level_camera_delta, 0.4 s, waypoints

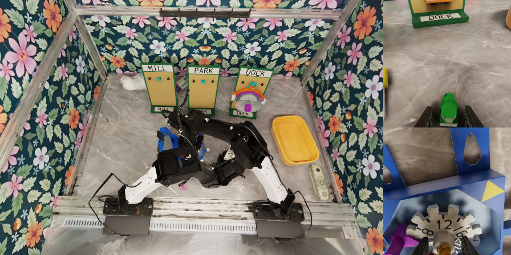R -6 952 449, 2 100 -1, 96 -2 -27, 35. L 190 973 443, 36 37 85, 92 2 -40, 32. Camera 990, 0 86 51, 100 0 0

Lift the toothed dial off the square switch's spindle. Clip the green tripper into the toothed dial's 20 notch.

R500496500500500500477 L500500500500500500480
